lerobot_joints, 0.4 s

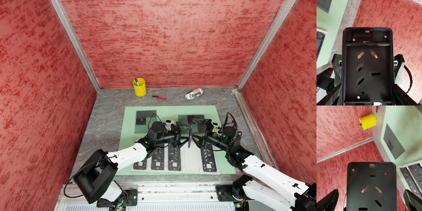R joints 27 57 23 21 -21 105, 276 -101 203, 65 72 -22, -38 7 -92, 94. L joints -45 87 43 35 32 -106, 244 -68 217, 21 -97 -15, 39 -6 92, 74. Camera -86 87 883, 61 -1 -79, -4 -100 -2
{"right_j1.pos": 26.9, "right_j2.pos": 57.0, "right_j3.pos": 23.3, "right_j4.pos": 21.0, "right_j5.pos": -21.4, "right_j6.pos": 105.5, "right_grip.pos": 100, "left_j1.pos": -45.0, "left_j2.pos": 87.2, "left_j3.pos": 42.8, "left_j4.pos": 34.8, "left_j5.pos": 31.8, "left_j6.pos": -106.4, "left_grip.pos": 78}

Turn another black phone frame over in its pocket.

{"right_j1.pos": 26.8, "right_j2.pos": 57.2, "right_j3.pos": 23.1, "right_j4.pos": 21.2, "right_j5.pos": -21.6, "right_j6.pos": 105.6, "right_grip.pos": 99, "left_j1.pos": -45.0, "left_j2.pos": 87.2, "left_j3.pos": 42.8, "left_j4.pos": 34.8, "left_j5.pos": 31.9, "left_j6.pos": -106.4, "left_grip.pos": 72}
